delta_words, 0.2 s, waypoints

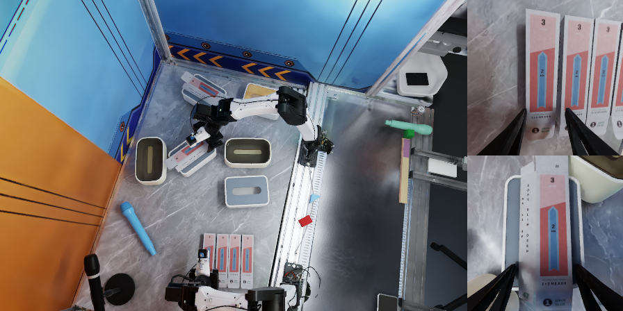R -129 1222 425, -41 87 -29, -61 -2 79, 87. L -100 1249 -93, 12 93 33, 99 -12 -2, 57. Camera 1299, 0 96 29, 100 0 0

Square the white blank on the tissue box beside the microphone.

R right 4 down 5 tipaway 1 close 1 L left 3 up 3 away 2 tipaway 1 open 5
